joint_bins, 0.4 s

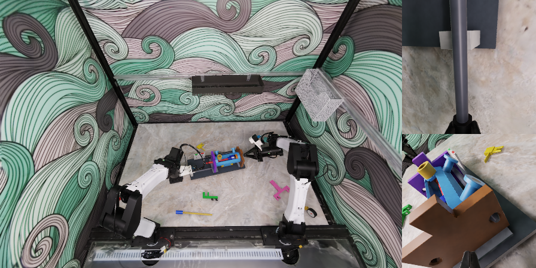R joints -6 131 89 -58 -69 -70, 408 -191 71, 4 94 -35, 86 -22 -47, 0. L joints -20 85 50 -38 -4 59, 288 205 67, 31 -5 -95, -94 -20 -30, 15. Camera -114 61 905, 64 1 -77, -1 -100 -2

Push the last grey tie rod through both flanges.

128 128 128 128 128 128 0 123 131 131 128 126 123 0
